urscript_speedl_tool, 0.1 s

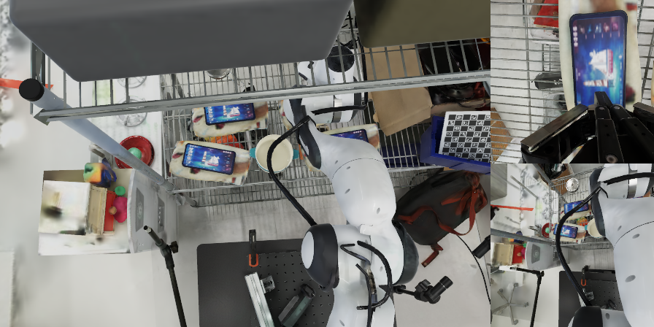R 225 1185 446, 4 99 12, 17 11 -98, 1. Camera 1311, 0 98 19, 100 0 0

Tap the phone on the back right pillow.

speedl(in_tool([0.024, 0.012, 0.102, 0.00, 0.00, 0.00]), a=5)
rq_move(254)
